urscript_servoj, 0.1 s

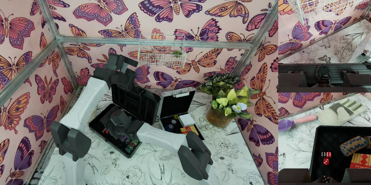R joints 58 130 105 -15 -3 -1, 310 203 78, 37 67 -64, 87 -49 -1, 16. L joints -19 113 126 -53 12 9, 472 117 281, 64 -43 -63, -55 -83 1, 19. Camera -82 47 822, 69 3 -72, 5 -100 2
servoj([1.0067, 2.2614, 1.8254, -0.2632, -0.0506, -0.0250]) # right
rq_move(201) # right
servoj([-0.3252, 1.9776, 2.2033, -0.9273, 0.2085, 0.1620]) # left
rq_move(190) # left

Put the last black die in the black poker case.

servoj([1.0105, 2.3655, 1.8883, -0.2080, -0.0359, -0.0228]) # right
rq_move(221) # right
rq_move(255) # left
